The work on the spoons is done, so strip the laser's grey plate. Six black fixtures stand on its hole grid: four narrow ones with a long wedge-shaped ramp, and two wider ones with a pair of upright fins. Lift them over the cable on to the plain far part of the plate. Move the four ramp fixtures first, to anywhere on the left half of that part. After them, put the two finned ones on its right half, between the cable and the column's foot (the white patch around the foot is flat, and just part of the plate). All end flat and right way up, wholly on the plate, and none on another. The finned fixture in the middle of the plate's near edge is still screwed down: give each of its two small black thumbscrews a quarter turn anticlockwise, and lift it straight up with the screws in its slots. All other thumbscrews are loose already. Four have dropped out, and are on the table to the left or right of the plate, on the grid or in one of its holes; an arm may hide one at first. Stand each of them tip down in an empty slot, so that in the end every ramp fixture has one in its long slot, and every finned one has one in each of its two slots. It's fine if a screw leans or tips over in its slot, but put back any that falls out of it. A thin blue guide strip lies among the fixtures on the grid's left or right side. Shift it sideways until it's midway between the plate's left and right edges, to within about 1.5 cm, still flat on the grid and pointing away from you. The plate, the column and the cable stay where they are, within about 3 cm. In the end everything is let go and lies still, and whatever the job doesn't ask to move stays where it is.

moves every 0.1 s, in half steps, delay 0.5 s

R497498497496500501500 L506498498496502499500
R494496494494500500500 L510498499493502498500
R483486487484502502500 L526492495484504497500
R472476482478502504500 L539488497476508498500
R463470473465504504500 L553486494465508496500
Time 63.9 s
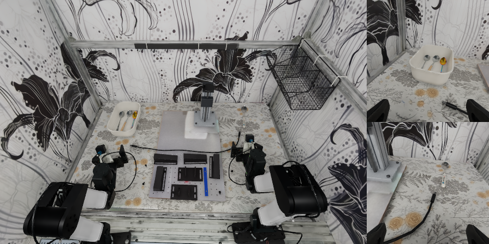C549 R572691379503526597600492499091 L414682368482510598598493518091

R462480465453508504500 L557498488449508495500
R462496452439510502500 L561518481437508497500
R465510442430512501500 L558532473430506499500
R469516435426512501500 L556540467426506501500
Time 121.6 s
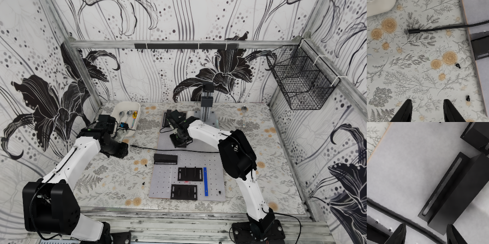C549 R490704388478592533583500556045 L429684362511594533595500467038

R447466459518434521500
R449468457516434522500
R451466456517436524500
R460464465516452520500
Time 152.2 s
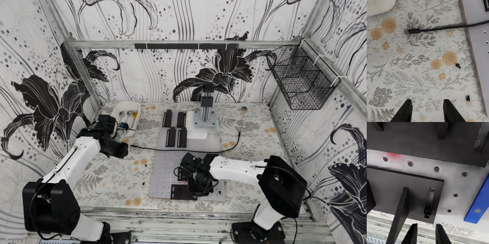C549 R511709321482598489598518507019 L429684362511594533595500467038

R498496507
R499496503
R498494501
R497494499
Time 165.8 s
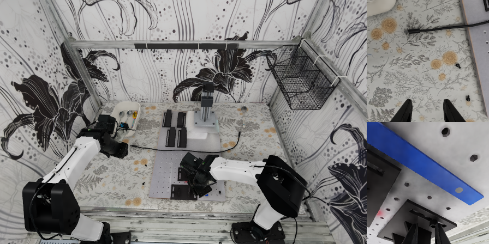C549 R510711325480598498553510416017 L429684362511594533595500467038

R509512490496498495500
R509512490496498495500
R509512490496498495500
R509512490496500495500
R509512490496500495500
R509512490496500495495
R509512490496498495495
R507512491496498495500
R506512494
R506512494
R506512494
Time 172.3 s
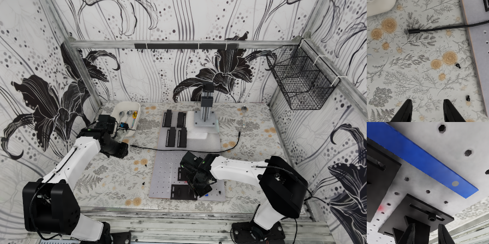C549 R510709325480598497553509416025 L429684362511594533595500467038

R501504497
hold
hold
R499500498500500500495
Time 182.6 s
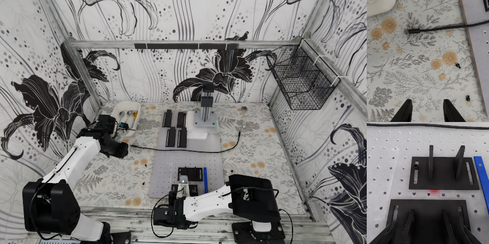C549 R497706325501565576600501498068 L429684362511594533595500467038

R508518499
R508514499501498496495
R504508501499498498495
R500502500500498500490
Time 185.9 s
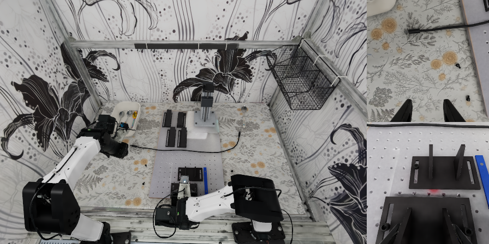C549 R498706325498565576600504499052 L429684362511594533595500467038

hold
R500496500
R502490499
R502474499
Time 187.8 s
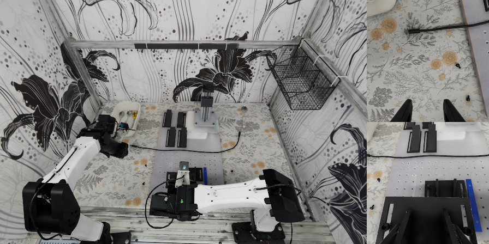C549 R497677328495564577600509499052 L429684362511594533595500467038

R514528557499494498500
R507524557500492500500
R504524560501490502500
R511528574500492500500
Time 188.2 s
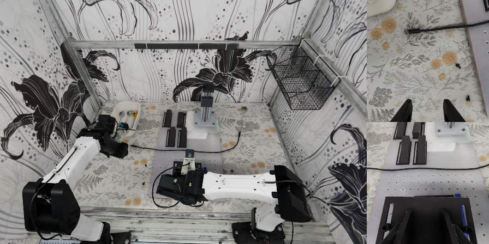C549 R503678339499564577600505497052 L429684362511594533595500467038

R510522558
R504522558503492501500
R500528561503492501500
R510536575501492502500
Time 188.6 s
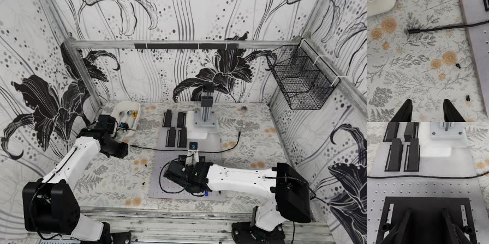C549 R507681349501564577600503496052 L429684362511594533595500467038

R507532561
R502536561500492500500
R499538564500490500500
R504544577500492500500
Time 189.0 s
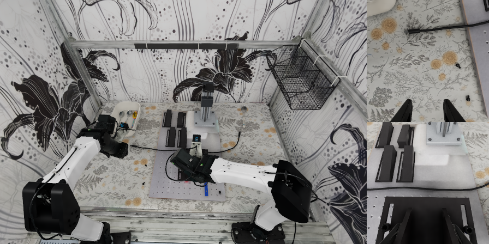C549 R511683359501564577600503496052 L429684362511594533595500467038

R505538562501494502500
R501534563501492502500
R499528570504492505500
R503532582504492505500
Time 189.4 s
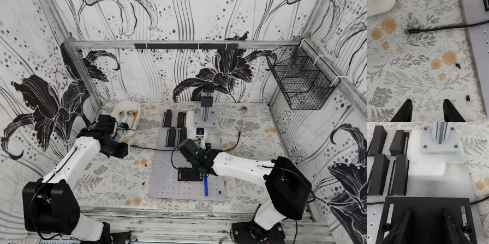C549 R514685370502563577600502496052 L429684362511594533595500467038

R499522568504494505500
R494512574506492506500
R493508581507492508500
R495516593507492508500
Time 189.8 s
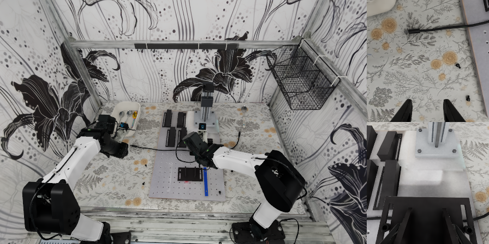C549 R519690379504564576600500495052 L429684362511594533595500467038

R499516575506494506500
R497520571506492506500
R494518568506492506500
R492516573507492508500
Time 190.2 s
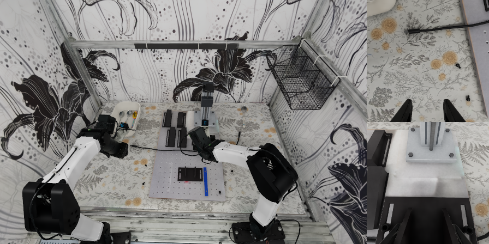C549 R523694389505565576600499495052 L429684362511594533595500467038

R492514562507492508500
R493516551507494508500
R487518543506492506500
R485520541506494506500
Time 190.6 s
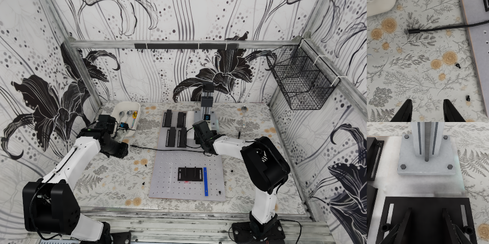C549 R526698399506565576600498494052 L429684362511594533595500467038

R487518536506494506500
R488514532507494508500
R488512527507494508500
R485516524507494508500
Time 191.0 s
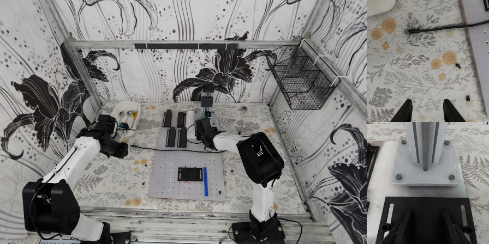C549 R528700406505565576600498494052 L429684362511594533595500467038

R485520522507496508500
R484520521506496506500
R485518518506496506500
R486512515506496506500
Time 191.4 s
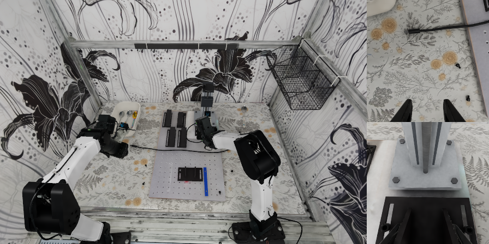C549 R529702408505565576600498495052 L429684362511594533595500467038

R486508515506496506500
R486508514506496506500
R488510513506496506500
R488510513505496507500
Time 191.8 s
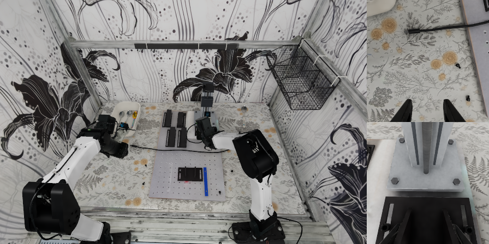C549 R528704409505565576600498495052 L429684362511594533595500467038

R489510510504496505500
R494508506
R497502503
hold
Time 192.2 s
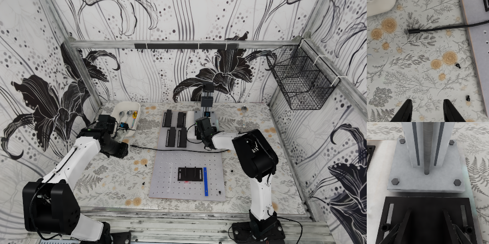C549 R528704410504564577600499496052 L429684362511594533595500467038

hold
R503504497
R502506495
R502506495
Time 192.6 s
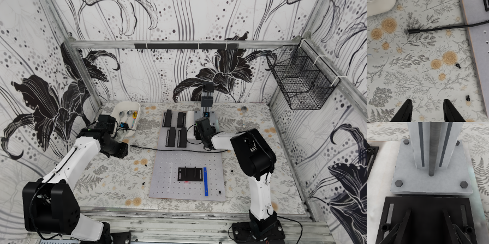C549 R526705411501563578600501497052 L429684362511594533595500467038

R502506495
R501504497
hold
hold
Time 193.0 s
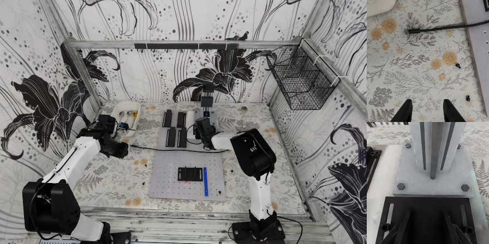C549 R526705412501562579600502498052 L429684362511594533595500467038

hold
R501504497
R501508497497500499500
R501512497
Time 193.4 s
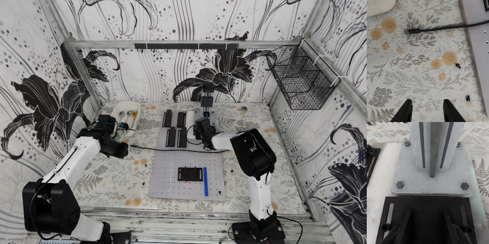C549 R527706411501562578600502498052 L429684362511594533595500467038

R501516497495500498500
R503520497
R503520497
R501516497
R501516497496500499500
R501512497
R502508499
R500506500
R500506500
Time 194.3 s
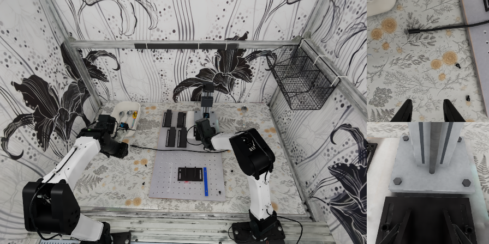C549 R527708411502564577600501497052 L429684362511594533595500467038

R499506498
R499506498
R500504500
hold
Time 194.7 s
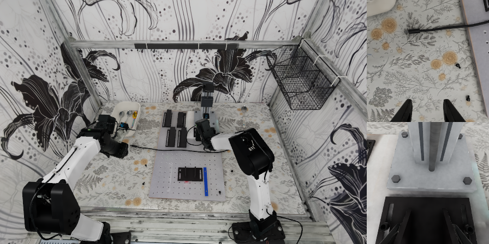C549 R527709411502565576600500498052 L429684362511594533595500467038

hold
hold
R500502500499502498518
R500502500499502498518
R500500500499502498512
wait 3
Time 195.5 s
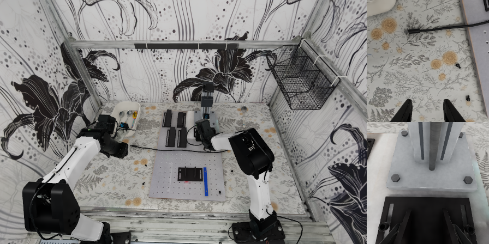C549 R527709411501565576600500498058 L429684362511594533595500467038

R502494499
R502490499
R502474499
R500458500
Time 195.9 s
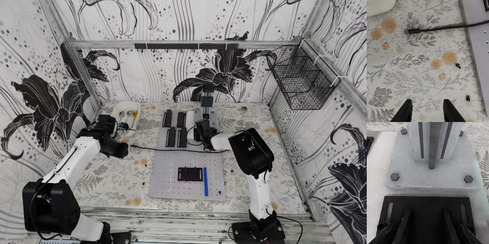C549 R527710411502565576600500497069 L429684362511594533595500467038

R500434500
R500412500
R499394496506500504500
R495390491506500504500
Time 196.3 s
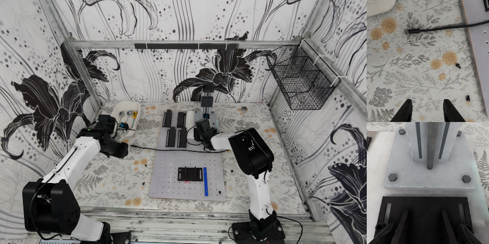C549 R528710410503566575600499497069 L429684362511594533595500467038

R489410468497498503500
R484432444490498501500
R473458418482498502500
R469474405479498501500
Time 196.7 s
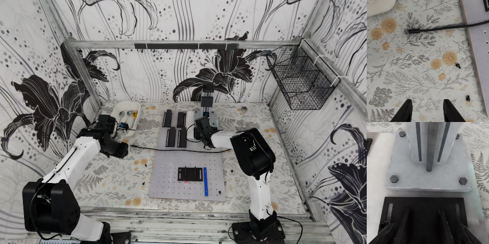C549 R527703411504567575600498497069 L429684362511594533595500467038

R471482406479498501500
R475488405479500501500
R480492401477502502500
R481496397475502502500
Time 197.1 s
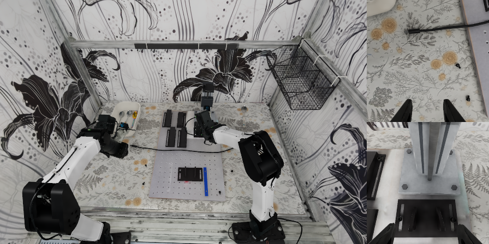C549 R525693406503569572600499497069 L429684362511594533595500467038

R489496421482502502500
R491498420482502502500
R489500415479502501500
R479502399477500502500
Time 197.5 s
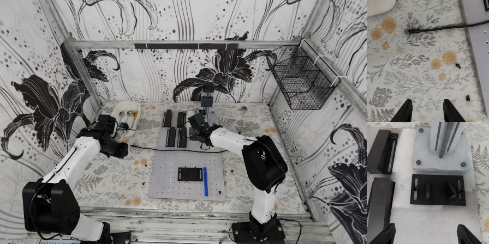C549 R519692393501576565600500499069 L429684362511594533595500467038

R484498419482498502500
R486496418480500503500
R488498413478500504500
R482498400476500504500
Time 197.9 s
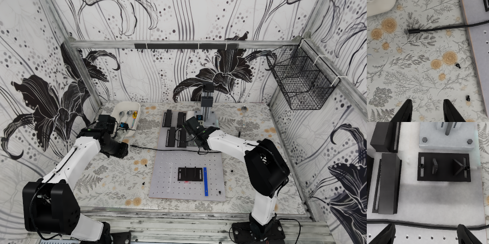C549 R516693383502582558600499498069 L429684362511594533595500467038

R482492419480498505500
R486496424482500504500
R491500431482502504500
R489500432482500504500
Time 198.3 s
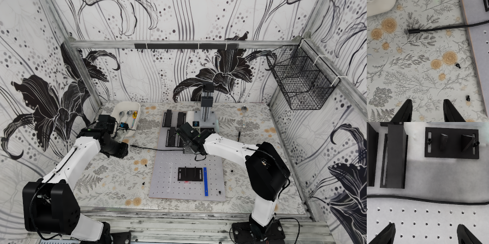C549 R512694372503586550600498498069 L429684362511594533595500467038

R486500435484500503500
R494496453489500504500
R499498460491500503500
R498500465491500503500
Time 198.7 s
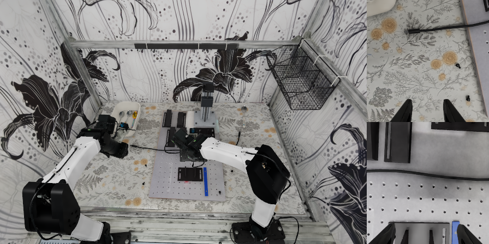C549 R509695362502590543600498498069 L429684362511594533595500467038

R497502463491498503500
R499504462490498501500
R502506463490498501500
R505506466492498501500
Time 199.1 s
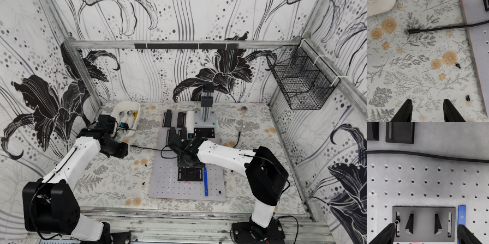C549 R506696356501592538600499498069 L429684362511594533595500467038

R506510470492498501500
R510516473493498498500
R509512478494498500500
R505508479
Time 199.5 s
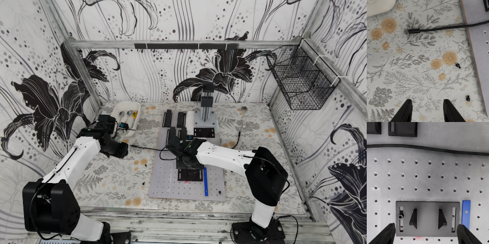C549 R505697353500593536600501498069 L429684362511594533595500467038

R504504482
R504504482
R504504482
R506504481
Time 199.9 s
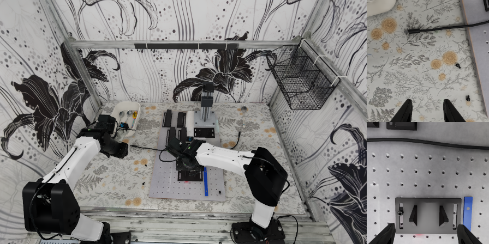C549 R505698352501594535600500498069 L429684362511594533595500467038

R505500483
R503494490
R501492496
R501496497
